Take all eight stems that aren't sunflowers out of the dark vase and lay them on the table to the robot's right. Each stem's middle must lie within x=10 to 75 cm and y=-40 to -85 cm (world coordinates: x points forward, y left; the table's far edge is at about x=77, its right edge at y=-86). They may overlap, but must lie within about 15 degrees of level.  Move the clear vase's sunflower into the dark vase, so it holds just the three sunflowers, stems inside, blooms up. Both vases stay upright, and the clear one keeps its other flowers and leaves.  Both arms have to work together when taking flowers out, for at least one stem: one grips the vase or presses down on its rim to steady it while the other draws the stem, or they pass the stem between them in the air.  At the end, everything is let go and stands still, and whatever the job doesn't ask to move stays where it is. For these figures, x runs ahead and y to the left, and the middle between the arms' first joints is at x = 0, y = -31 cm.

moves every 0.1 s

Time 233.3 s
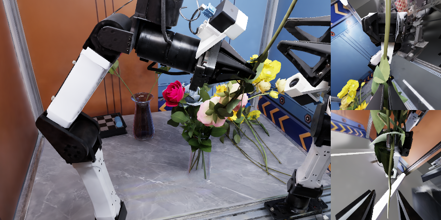C529 R542521346409472529461545420045 L538539358596524483473548416007

R503508496497499498500
R503505499497499498500 L498499500
R504504501497499498500 L498499499
R504503501498499497500 L498499499
R503503500498499497500 L498499499
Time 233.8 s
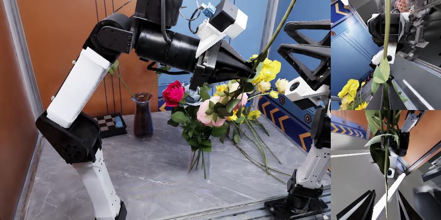C529 R542521345409472530460544419045 L538539359596523484474548416007

R503504499499499497500 L498500499
R502504498
R501503498 L500502499
R500502499
hold
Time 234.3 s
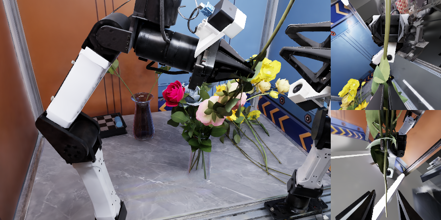C529 R543523345408474529462544419045 L538539359596524484474548416007

hold
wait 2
R490499504501502501500
R482499507503504501500
R481499506503504500500
R481494510502503501500
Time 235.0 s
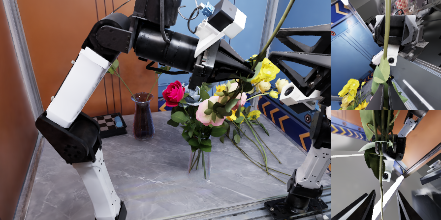C529 R539524345408475531460547421045 L538539359596524484474548416007

R485490511
R486489512500501502500
R489488513
R491488512
R493487512499500503500
